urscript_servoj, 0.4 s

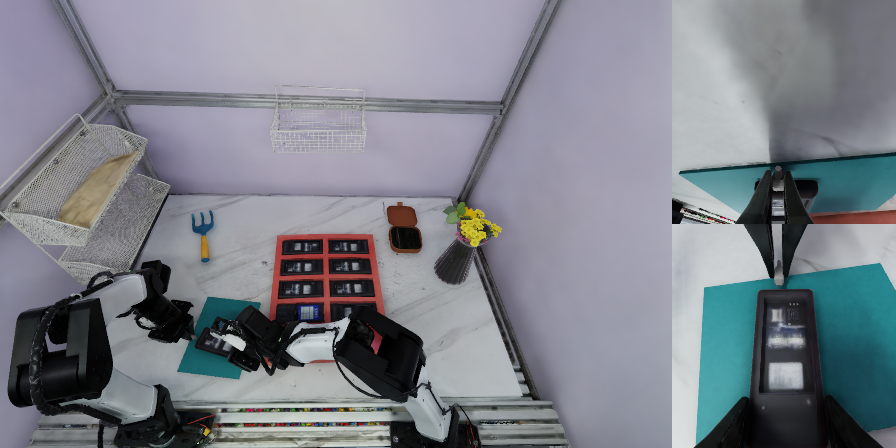R joints 67 120 70 5 -6 -8, 185 185 21, 16 67 -72, 97 -23 0, 55. L joints 15 89 45 -53 11 -63, 210 321 23, -6 -23 -97, 98 -21 -1, 9. Camera -98 -54 862, 65 0 -76, 3 -100 3
servoj([1.1723, 2.0942, 1.2160, 0.0837, -0.1060, -0.1328]) # right
rq_move(108) # right
servoj([0.2566, 1.5510, 0.7931, -0.9256, 0.1993, -1.0967]) # left
rq_move(231) # left

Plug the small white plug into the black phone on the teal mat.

rq_move(146) # right
servoj([0.2389, 1.5495, 0.7866, -0.9346, 0.2258, -1.1165]) # left
rq_move(255) # left
